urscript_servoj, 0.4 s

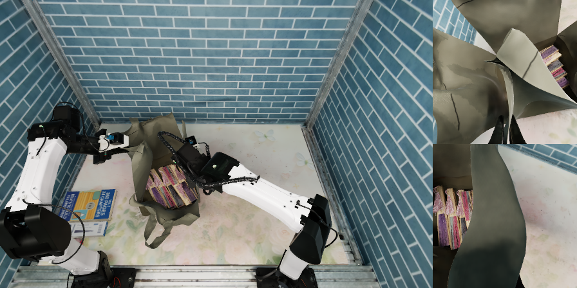R joints 57 95 94 -57 28 26, 288 -12 240, 63 13 -76, 33 -93 12, 11. L joints 11 90 94 -73 46 95, 342 241 280, 36 -67 -65, -91 -10 -41, 7. Camera -132 -58 880, 64 -1 -77, -1 -100 1
servoj([0.9871, 1.6588, 1.6334, -1.0010, 0.4833, 0.4564]) # right
rq_move(224) # right
servoj([0.1865, 1.5774, 1.6483, -1.2820, 0.8101, 1.6607]) # left
rq_move(236) # left

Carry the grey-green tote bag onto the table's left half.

servoj([0.9886, 1.6520, 1.6405, -0.9629, 0.4976, 0.4789]) # right
rq_move(235) # right
servoj([0.1846, 1.5804, 1.6519, -1.3502, 0.8128, 1.6434]) # left
rq_move(250) # left
